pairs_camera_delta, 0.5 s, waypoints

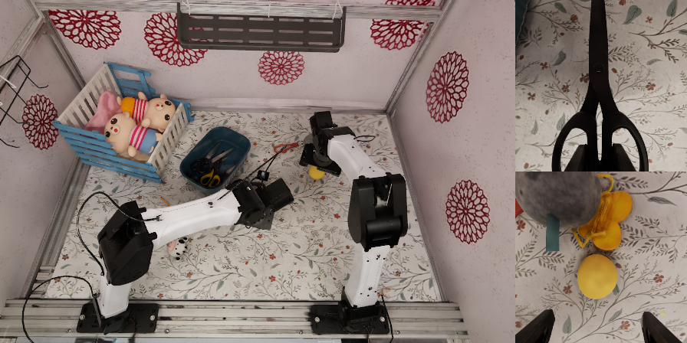R 202 -20 1002, 9 25 96, 94 30 -17, 79. L -7 125 883, 3 19 98, 97 23 -8, 20. Camera 918, 2 -53 -85

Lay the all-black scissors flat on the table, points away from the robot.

R: position x=+0 y=+0 z=+0 rotation rx=+0.0 ry=+0.0 rz=-0.1 grip=-1 | L: position x=+65 y=+100 z=-21 rotation rx=+3.0 ry=-7.1 rz=-9.8 grip=-20
